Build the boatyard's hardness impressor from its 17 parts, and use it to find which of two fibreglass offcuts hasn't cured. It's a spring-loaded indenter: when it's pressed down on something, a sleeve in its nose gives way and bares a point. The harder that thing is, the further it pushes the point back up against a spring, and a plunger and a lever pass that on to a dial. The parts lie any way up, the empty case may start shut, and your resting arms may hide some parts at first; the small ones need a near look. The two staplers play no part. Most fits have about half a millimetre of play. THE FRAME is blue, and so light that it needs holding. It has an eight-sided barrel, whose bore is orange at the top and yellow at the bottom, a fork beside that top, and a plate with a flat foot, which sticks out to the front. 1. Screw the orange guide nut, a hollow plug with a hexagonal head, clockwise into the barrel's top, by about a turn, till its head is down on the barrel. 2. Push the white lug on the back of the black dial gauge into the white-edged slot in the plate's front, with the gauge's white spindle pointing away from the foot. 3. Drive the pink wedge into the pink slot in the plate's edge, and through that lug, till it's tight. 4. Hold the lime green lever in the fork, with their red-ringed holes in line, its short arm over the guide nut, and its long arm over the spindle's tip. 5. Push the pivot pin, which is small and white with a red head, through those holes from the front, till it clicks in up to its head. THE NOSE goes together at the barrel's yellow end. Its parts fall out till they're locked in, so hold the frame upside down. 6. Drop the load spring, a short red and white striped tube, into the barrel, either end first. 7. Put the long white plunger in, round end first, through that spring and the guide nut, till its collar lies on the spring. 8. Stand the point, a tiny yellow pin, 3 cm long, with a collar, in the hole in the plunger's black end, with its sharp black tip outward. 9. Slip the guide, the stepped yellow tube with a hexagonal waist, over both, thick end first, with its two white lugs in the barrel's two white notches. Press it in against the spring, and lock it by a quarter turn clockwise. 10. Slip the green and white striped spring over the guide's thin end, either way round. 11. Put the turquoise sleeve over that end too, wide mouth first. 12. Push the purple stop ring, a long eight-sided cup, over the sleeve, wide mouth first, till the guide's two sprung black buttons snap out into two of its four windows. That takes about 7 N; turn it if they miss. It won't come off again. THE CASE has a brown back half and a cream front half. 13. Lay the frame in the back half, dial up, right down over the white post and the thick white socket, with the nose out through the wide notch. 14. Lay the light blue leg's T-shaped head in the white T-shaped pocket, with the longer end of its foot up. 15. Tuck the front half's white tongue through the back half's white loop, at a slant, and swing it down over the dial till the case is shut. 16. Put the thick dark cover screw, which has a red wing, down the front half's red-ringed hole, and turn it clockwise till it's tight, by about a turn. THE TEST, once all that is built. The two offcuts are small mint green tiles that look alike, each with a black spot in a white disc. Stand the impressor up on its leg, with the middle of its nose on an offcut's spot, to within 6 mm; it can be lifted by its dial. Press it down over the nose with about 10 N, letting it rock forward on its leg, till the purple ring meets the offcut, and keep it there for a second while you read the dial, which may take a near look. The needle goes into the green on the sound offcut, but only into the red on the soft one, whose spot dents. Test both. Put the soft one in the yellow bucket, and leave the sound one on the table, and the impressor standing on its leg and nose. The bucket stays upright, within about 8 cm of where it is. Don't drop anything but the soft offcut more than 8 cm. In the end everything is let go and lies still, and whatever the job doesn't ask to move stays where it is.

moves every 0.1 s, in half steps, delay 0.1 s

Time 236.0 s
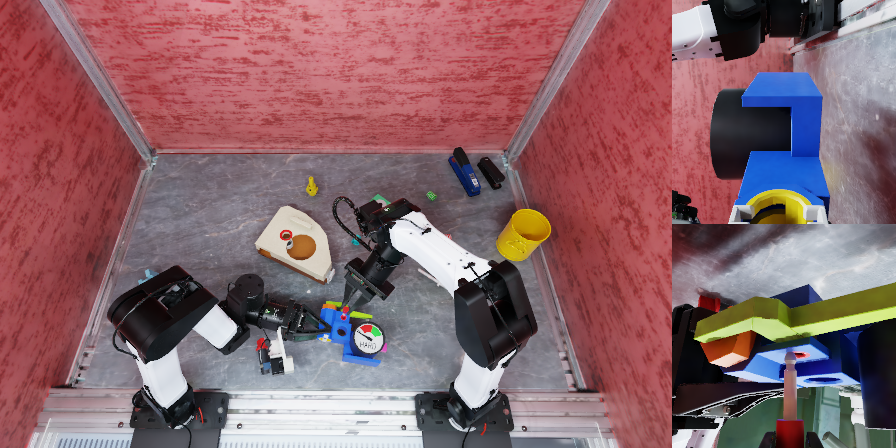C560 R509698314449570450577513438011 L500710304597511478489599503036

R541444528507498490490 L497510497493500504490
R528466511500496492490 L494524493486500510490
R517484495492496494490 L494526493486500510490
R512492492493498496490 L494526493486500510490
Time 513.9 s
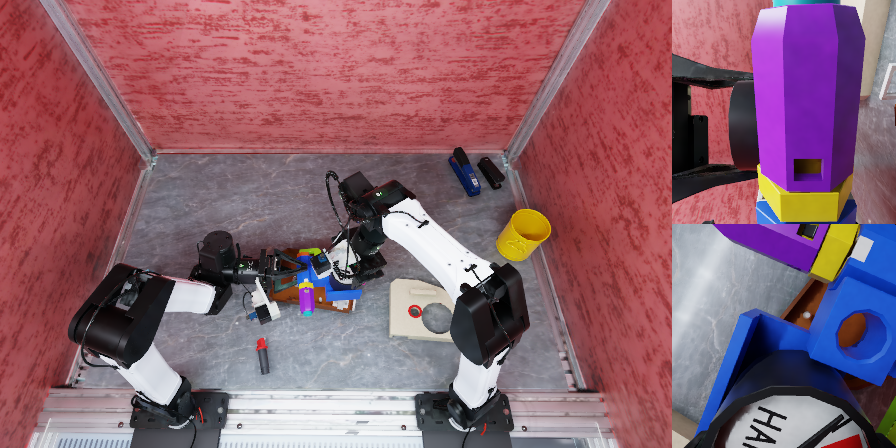C560 R508697332466593485451496587068 L486699334600509502491600501059

R502494499 L418518488481490505500
R504494499 L429534485469484509500
R499494502 L443556481455480509500
R495492505 L448564484446474509500
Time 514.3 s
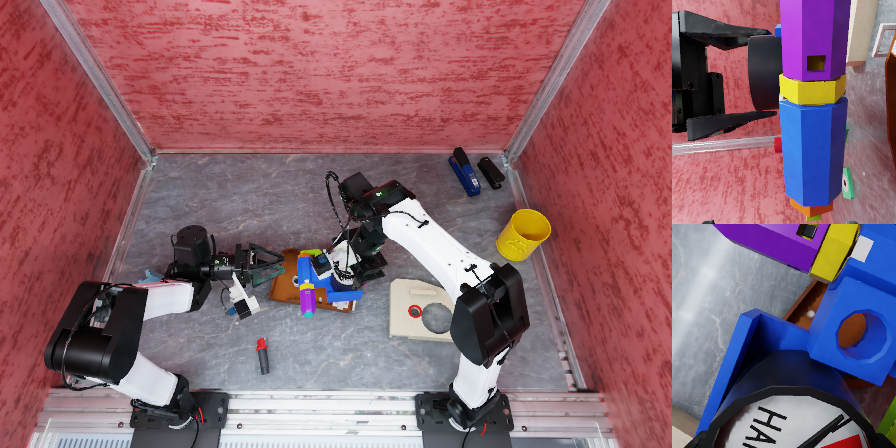C560 R509697332467593484451497587068 L473697337599510511489599500059

R495494505 L446566486446470509500
R497496505 L445566491446466509500
L445570495446464507500
L445574495443462506500
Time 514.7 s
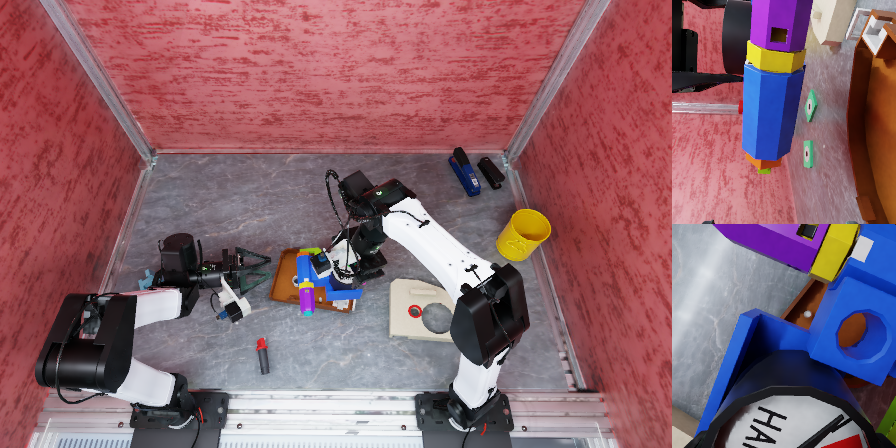C560 R509696332467593485451496587068 L465702338596516523488598483059

L444580493443462504500
L444584493445462503500
R472514510499512498490 L447588490447464503500
R447528519498524492490 L451594489446466501500
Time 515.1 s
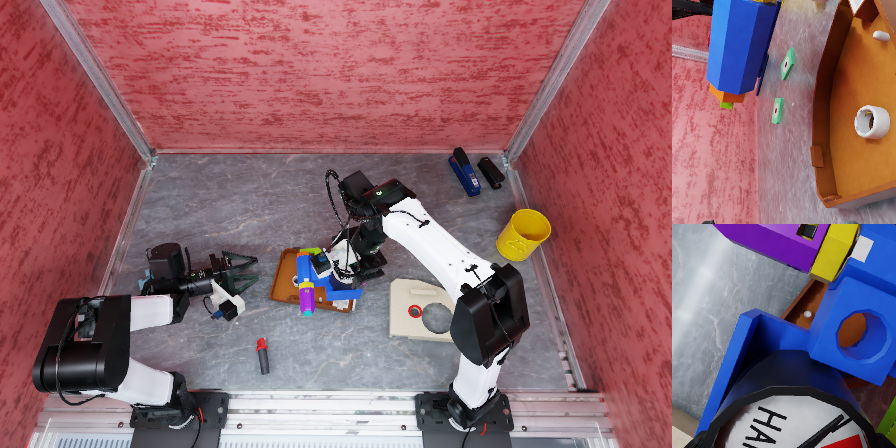C560 R509696332467593485452497587068 L456709340590522537492593465059

R441534525497528490490 L462586484452472501500
R434544529497532488490 L476564482465482500500
R442544531499534488490 L490544480473490499500
R448538529501534489490 L496536480477494498500
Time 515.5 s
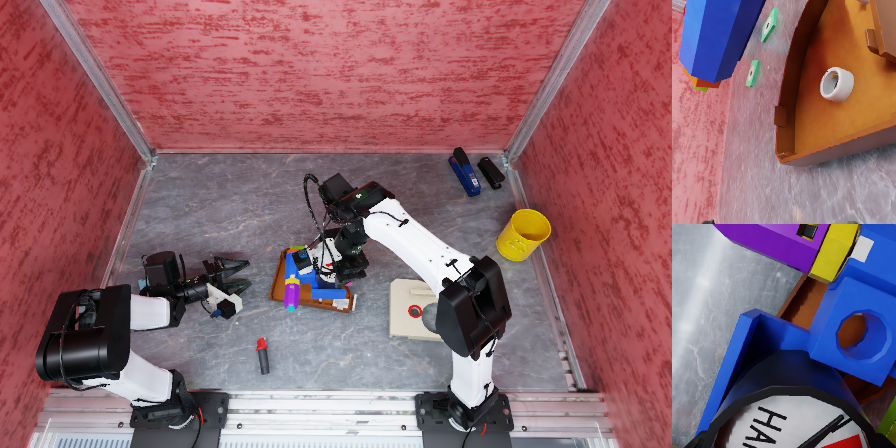C560 R500700334469594487461500592068 L451716341585528544496588452059

R457530525502528491490 L498536478479496498500
R469530521503522495490 L500534477479496498500
R477532521503518495490 L499534475479498500500
R483534520503514497490 L500528479481498499500
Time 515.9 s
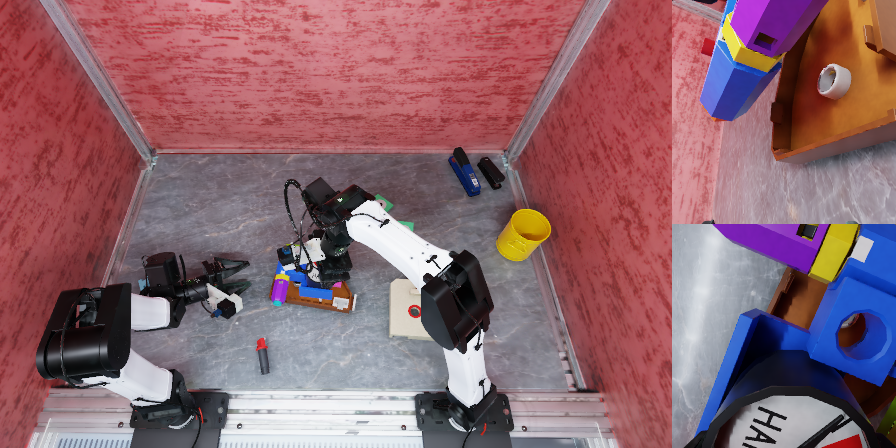C560 R494704336471595489473503596068 L450718340585529545497586450059

R485536515503510497490 L500520485487498499500
R489536512503506497490 L499514490492500500500
R493538506 L500508494
R497542505
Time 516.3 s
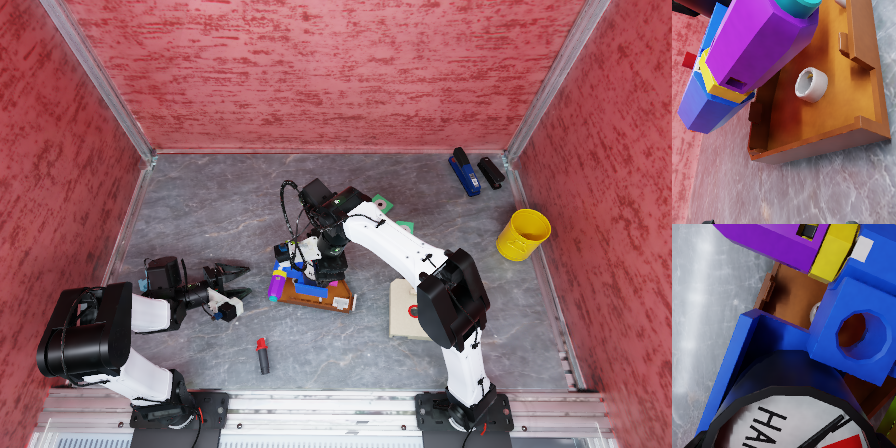C560 R492706338470595491477502597068 L450721338584532543498582443059

R499544502
R499540502 L501496502
R499532502 L501496502
R499528502 L501496504
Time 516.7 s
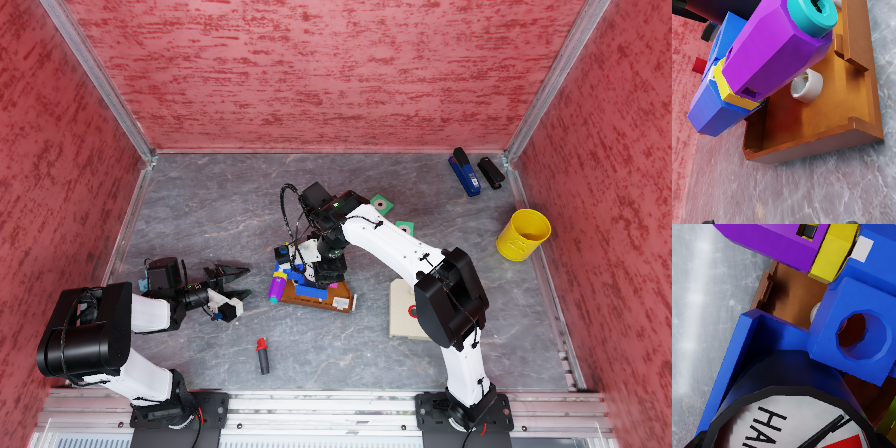C560 R492709338471595491478502597068 L450721338584532543498582442059

R499524502 L501496504
R501524502 L501496504
R501526502 L499496504
R501522502 L499496504
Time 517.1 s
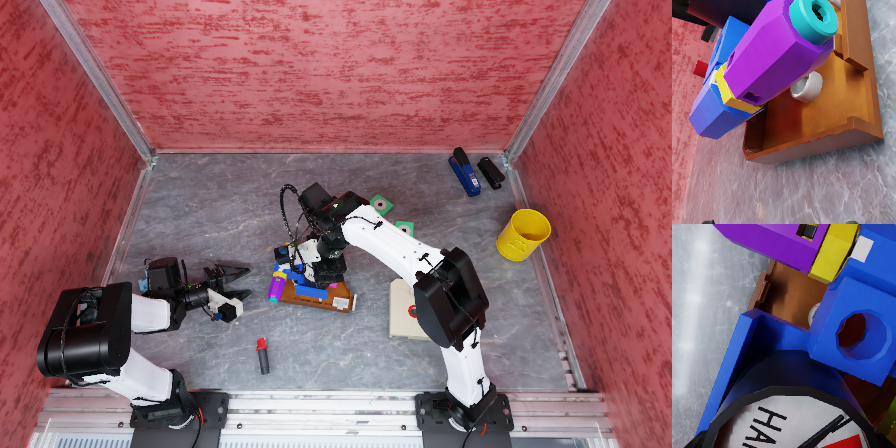C560 R492710338471595492478502597068 L450721338584533543498582443059

R501516502 L501496504
R501506502
hold
hold
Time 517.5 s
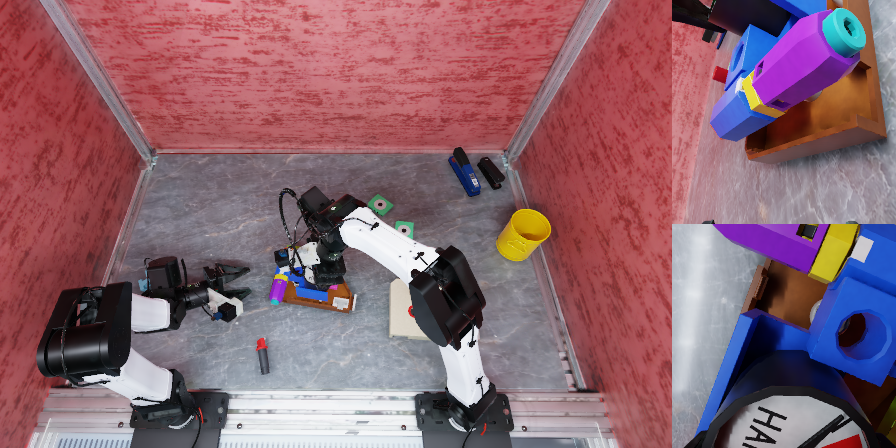C560 R492713338472596492478502598068 L450721338584532543497582443059

hold
R501496498
hold
hold
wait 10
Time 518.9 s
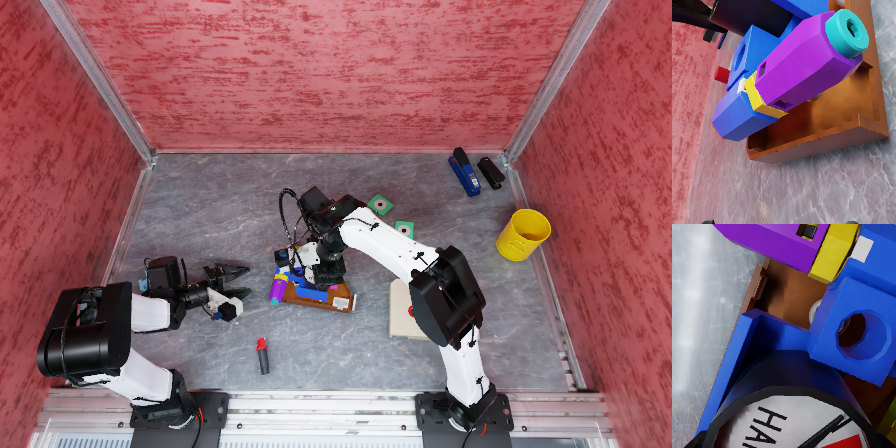C560 R492713338473596492478502598068 L450721338584532543498582443059

hold
R500500500502500499490
R500504500503498497490
R499508502
R497508505
R497510505
R498514507
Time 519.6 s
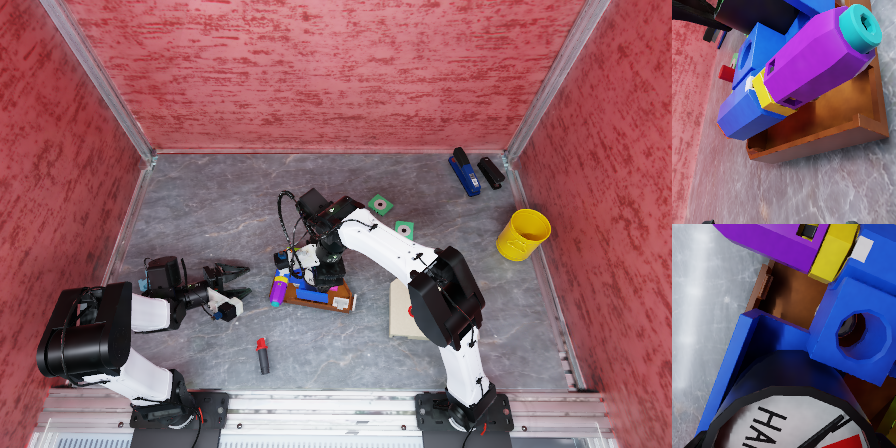C560 R492713338474596492477502597068 L450721338584532543498582443059

R497512505
R495510505
R496508507
R494506508
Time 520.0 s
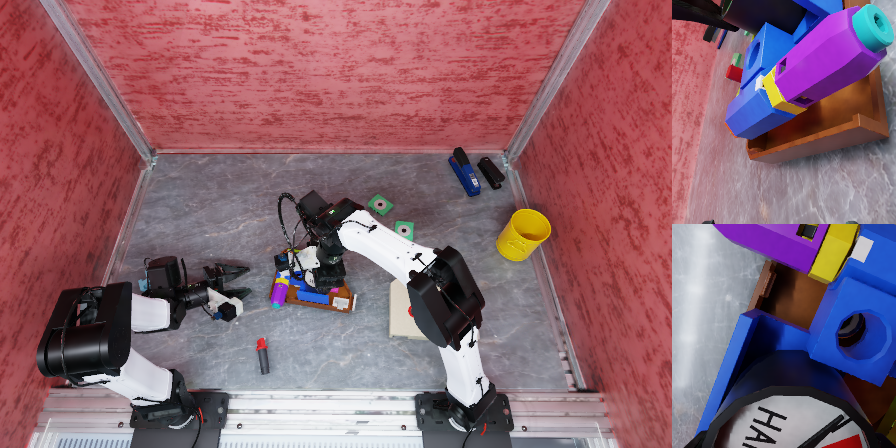C560 R492715337474596491477503597068 L450721338584532543498582443059

R496504507
R496504507
R498504507
R497504505
